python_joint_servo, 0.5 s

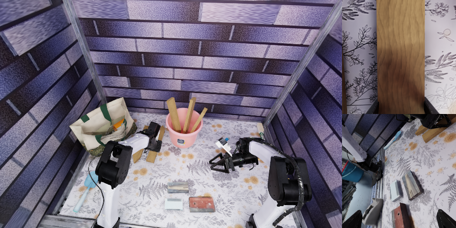R joints -2 100 63 -73 -71 -62, 260 -154 158, -7 95 -30, 67 -18 -72, 87. L joints -21 120 82 -29 -2 -6, 451 143 18, 40 -9 -91, -25 -97 -1, 48. Camera -115 51 885, 70 -1 -71, -1 -100 1
right.servo_j([-0.037, 1.747, 1.103, -1.282, -1.245, -1.083])
right.gripper.move(0.087)
left.servo_j([-0.371, 2.094, 1.432, -0.500, -0.041, -0.106])
left.gripper.move(0.048)

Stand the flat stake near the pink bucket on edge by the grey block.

right.servo_j([-0.029, 1.736, 1.152, -1.299, -1.248, -1.037])
right.gripper.move(0.088)
left.servo_j([-0.337, 1.868, 1.300, -0.590, -0.015, 0.006])
left.gripper.move(0.029)
